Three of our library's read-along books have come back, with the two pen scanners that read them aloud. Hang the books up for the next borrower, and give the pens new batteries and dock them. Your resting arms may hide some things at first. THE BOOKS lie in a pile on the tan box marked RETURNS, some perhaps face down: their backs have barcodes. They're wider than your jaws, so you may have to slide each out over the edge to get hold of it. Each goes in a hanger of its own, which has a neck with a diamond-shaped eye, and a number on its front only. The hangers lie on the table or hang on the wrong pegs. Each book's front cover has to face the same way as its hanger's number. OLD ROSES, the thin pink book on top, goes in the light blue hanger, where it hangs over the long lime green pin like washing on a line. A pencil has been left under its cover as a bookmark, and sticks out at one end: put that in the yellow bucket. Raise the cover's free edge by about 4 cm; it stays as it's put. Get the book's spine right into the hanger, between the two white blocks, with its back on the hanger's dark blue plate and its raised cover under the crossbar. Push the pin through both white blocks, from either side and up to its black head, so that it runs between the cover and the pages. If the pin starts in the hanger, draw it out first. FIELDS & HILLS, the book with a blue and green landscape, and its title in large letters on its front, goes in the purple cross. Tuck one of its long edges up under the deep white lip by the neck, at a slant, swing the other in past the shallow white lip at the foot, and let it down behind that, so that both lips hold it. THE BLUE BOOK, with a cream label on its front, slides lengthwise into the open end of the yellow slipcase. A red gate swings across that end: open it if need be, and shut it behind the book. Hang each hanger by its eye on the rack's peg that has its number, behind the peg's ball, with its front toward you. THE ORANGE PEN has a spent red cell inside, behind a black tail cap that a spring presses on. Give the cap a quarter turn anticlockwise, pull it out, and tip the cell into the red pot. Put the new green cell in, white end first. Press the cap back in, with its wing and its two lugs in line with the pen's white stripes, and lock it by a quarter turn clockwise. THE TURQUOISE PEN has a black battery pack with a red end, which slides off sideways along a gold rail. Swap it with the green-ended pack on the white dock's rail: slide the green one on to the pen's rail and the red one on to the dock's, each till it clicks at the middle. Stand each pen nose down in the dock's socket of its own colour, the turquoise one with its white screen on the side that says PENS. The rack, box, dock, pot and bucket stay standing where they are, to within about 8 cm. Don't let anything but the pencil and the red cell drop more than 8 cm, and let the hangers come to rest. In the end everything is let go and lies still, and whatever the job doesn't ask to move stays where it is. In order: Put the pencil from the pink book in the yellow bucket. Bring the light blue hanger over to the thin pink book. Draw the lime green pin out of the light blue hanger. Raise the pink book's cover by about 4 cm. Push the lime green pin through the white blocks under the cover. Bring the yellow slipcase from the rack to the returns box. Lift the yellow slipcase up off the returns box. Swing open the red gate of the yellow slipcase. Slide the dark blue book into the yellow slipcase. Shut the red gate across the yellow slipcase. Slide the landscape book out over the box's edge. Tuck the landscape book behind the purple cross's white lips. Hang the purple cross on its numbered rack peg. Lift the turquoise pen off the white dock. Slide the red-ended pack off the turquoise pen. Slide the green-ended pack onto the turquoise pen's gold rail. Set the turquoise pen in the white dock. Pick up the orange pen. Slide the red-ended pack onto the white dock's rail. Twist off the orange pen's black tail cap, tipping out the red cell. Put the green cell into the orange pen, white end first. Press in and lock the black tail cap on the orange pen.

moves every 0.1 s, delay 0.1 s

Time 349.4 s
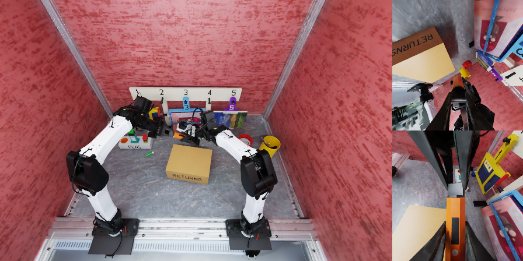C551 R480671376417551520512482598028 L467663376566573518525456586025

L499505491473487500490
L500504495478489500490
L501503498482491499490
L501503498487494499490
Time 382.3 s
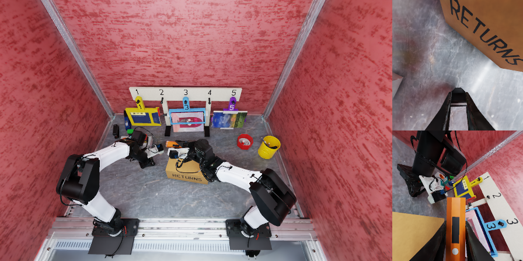C551 R474666363423522560523422558028 L439711359532594515547498412025

L501490503
L501496501
hold
hold
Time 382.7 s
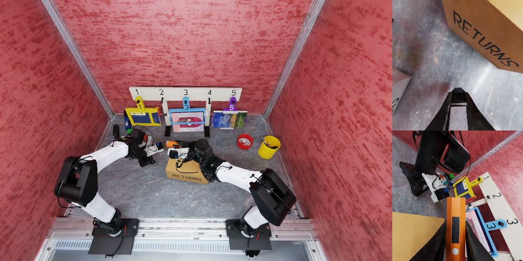C551 R474666363423522560523422558028 L440707360532593517547500412025

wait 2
L504490495492485493490
L508478490484469487490
L511466491480461483490
L512458493481458482490
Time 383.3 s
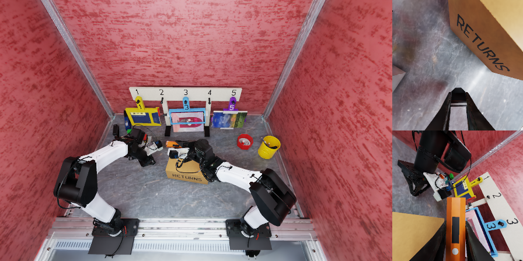C551 R474666363423522560523422558028 L441705359536592515559490420025

L510457495480458482490
L508460493479457482490
L507461494478457482490
L507460494478458482490
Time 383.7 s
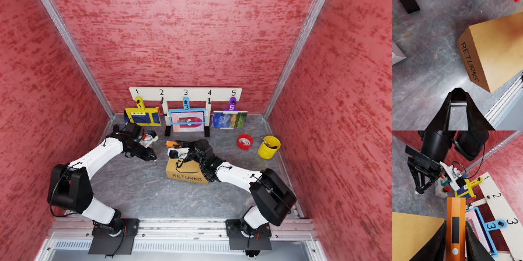C551 R474666363423522560523422558028 L445691358546587517581466453025

L507459496478458481490
L506458497478458481490
L505458497477459481490
L504458497477459481490
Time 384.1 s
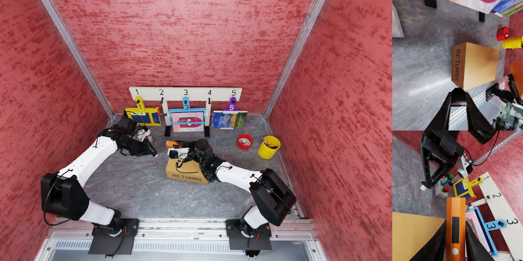C551 R474666363423522560523422558028 L447678357554581521584446495025

L504458498477459481490
L503458497477459481490
L503457500479461481490
L503457503481462481490
